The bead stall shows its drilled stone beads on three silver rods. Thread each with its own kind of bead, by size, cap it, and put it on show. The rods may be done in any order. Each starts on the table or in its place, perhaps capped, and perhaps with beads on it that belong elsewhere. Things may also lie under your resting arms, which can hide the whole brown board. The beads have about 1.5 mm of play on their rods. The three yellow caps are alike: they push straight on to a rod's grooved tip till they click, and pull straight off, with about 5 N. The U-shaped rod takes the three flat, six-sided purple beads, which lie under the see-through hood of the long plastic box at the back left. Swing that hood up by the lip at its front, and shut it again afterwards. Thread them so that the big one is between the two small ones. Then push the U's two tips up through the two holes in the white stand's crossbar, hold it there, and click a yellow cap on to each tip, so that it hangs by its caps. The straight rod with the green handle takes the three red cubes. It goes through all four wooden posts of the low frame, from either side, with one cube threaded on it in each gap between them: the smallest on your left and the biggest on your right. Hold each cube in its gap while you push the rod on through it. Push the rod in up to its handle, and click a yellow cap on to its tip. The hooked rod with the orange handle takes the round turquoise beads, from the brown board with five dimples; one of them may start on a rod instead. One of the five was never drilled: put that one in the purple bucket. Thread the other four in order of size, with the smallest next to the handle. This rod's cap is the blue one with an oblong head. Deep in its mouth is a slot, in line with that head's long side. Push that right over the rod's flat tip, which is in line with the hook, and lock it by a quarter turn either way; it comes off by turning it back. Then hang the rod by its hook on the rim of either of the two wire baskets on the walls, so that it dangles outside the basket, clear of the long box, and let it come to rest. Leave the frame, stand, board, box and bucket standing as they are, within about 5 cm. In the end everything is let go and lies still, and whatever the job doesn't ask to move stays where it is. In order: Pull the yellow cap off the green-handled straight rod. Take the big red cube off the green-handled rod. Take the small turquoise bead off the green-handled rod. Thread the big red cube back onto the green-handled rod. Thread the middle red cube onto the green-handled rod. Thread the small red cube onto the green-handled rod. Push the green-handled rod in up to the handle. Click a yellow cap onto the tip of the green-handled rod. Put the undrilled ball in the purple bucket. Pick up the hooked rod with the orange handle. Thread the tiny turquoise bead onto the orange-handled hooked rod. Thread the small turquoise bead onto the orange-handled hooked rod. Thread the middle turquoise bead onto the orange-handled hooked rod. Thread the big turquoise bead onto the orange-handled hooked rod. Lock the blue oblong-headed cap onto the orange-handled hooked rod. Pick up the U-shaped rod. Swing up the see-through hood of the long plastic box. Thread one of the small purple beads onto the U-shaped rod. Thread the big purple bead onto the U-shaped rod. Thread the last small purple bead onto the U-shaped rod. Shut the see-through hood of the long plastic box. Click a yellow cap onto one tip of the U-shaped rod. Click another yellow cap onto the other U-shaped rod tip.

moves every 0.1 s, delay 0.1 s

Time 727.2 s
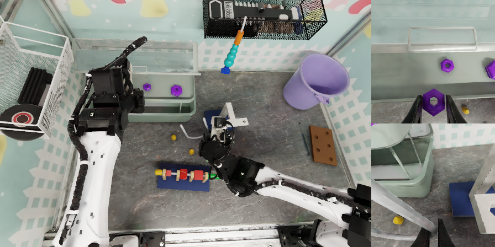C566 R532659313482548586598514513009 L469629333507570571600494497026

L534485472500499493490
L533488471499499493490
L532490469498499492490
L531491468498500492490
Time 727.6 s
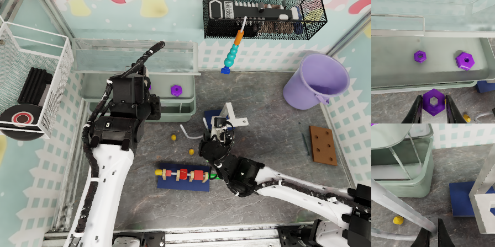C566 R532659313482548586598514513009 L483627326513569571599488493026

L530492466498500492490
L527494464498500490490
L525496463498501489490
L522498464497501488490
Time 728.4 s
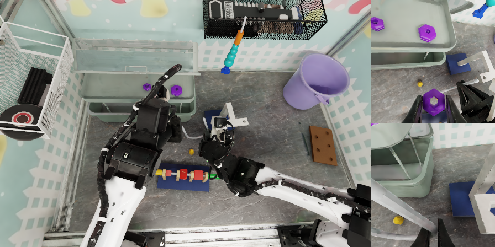C566 R532659313482548586598514513009 L500630309529570565595472489026

L503502489501503490490
L503496495503502492490
L504493497505501494490
L505493499505500495490
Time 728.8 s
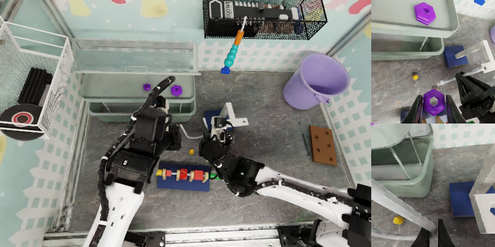C566 R532659313482548586598514513009 L501635306535570562593465487026

L504494498504500496490
L505494499504500497490
L505495499504500497490
L504493498504500498490
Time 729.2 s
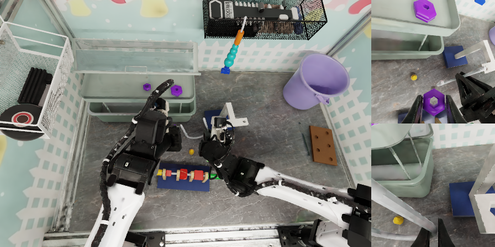C566 R532659313482548586598514513009 L502638306536570562592463488026

L501490499504500498490
L500488500504500498490
L499488500504499498490
L500488499504500498490
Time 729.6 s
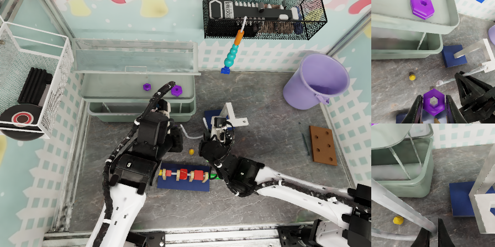C566 R532659313482548586598514513009 L502638306536569562592463487026

L500488499504500498490
L500490499503500499490
L500494499
hold
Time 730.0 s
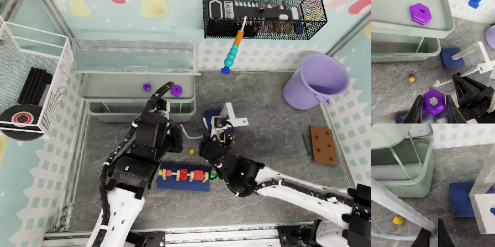C566 R532659313482548586598514513009 L502636305537567565592463486026

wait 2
L503500505500500501490
L504500509500500503490
L505500512500500504490
L505500514500500505490
L503499512500500504490
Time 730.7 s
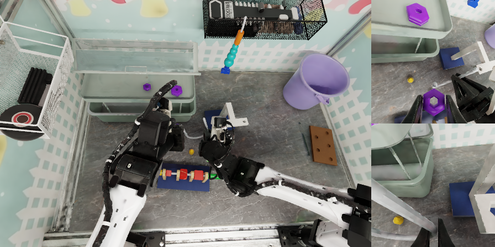C566 R532659313482548586598514513009 L504636307537567564592463485026

L502500510500500504490
L502502510500500505490
L503504510500500506490
L502504510500500505490
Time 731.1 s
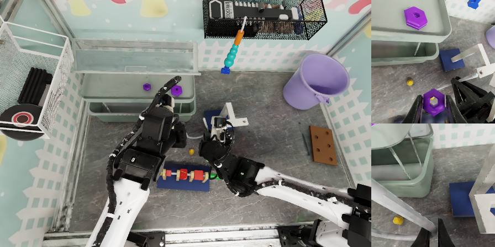C566 R532659313482548586598514513009 L505636309536568564592465485026

L500502508500500505490
L499500507501500504490
L499499506501500503490
L499500505501500503490
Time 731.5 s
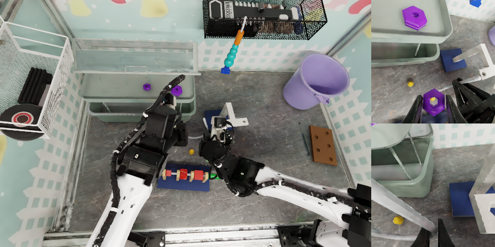C566 R532659313482548586598514513009 L506637310535569563593466486026

L500500505
L500500505
L500500504
L499500503
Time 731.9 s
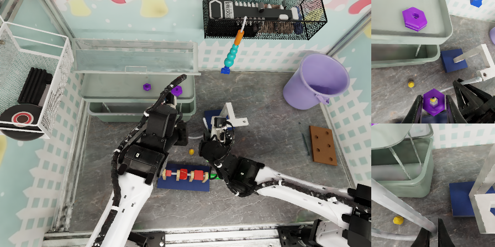C566 R532659313482548586598514513009 L506637310534569564593467485026

hold
hold
hold
hold
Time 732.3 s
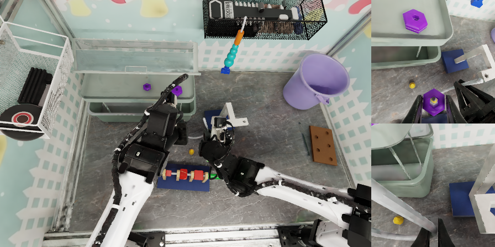C566 R532659313482548586598514513009 L506637311533569564594469485026

L501503499
L502506499
L502507499
L503511498
L503514497
L502516496
L501514497
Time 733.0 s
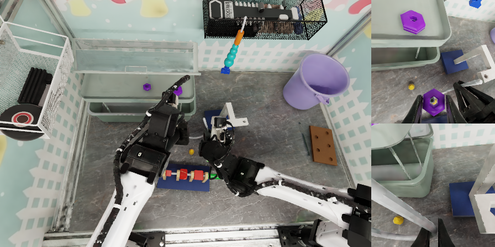C566 R532658313482548586598514513009 L506637311533569565594469484026

L500510498
L500509498
L500509497
L500510497
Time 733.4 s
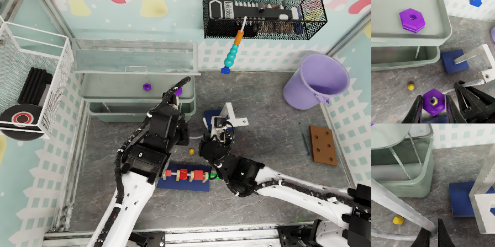C566 R532658313482548586598514513009 L507638311533568565594470484026

L500509497
L500505498
hold
hold
